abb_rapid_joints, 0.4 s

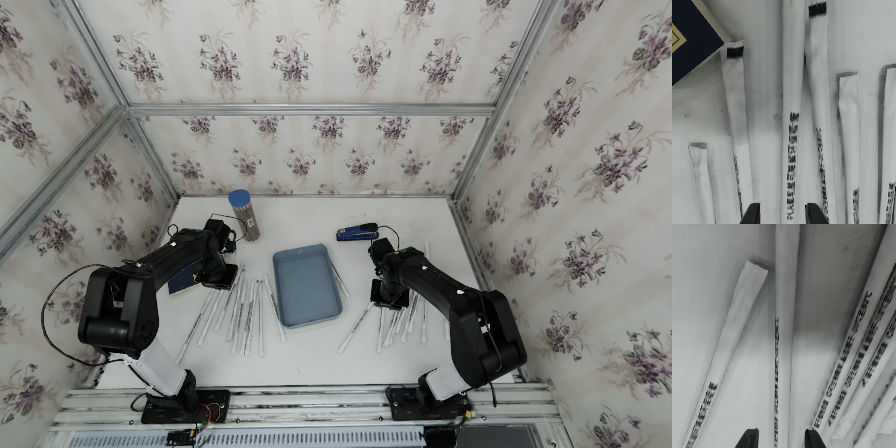R joints 20 90 57 -57 1 32, 240 -213 58, 3 -1 -100, -19 -98 0, 21. L joints -7 100 67 -56 0 1, 305 267 56, 4 1 -100, -13 -99 -1, 20. Camera -128 -52 861, 64 -2 -76, -2 -100 1
T_ROB_R: MoveAbsJ [19.7,89.6,56.7,-57.2,1.3,32.3], vmax, fine, tool0;
T_ROB_R: g_MoveTo 21.1;
T_ROB_L: MoveAbsJ [-7.4,99.5,66.9,-56.0,0.0,0.6], vmax, fine, tool0;
T_ROB_L: g_MoveTo 20.2;

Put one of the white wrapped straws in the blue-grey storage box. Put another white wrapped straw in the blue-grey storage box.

T_ROB_R: MoveAbsJ [19.9,89.9,57.3,-59.9,0.5,33.6], vmax, fine, tool0;
T_ROB_R: g_MoveTo 20.8;
T_ROB_L: MoveAbsJ [-7.5,99.8,67.8,-59.1,0.5,1.3], vmax, fine, tool0;
T_ROB_L: g_MoveTo 19.8;
